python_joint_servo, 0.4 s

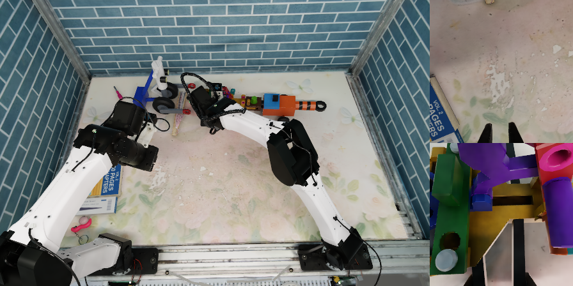R joints 42 142 119 -40 29 40, 485 18 43, 62 -10 -78, -12 -99 4, 39. L joints -17 70 62 -62 1 1, 251 223 162, 32 -11 -94, -32 -95 1, 16. Camera -100 31 833, 51 0 -86, -2 -100 -1
right.servo_j([0.731, 2.480, 2.082, -0.697, 0.513, 0.696])
right.gripper.move(0.039)
left.servo_j([-0.297, 1.227, 1.085, -1.075, 0.014, 0.022])
left.gripper.move(0.016)

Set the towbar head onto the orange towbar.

right.servo_j([0.753, 2.535, 2.126, -0.754, 0.571, 0.699])
right.gripper.move(0.026)
